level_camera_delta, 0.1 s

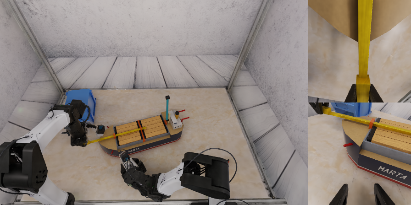R -133 803 330, -55 43 72, 78 -6 62, 43. L -344 762 413, -1 100 0, 30 0 -95, 16. Camera 865, 0 75 66, 100 1 0

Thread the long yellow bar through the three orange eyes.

R500500500500500500501 L524500506500498500484
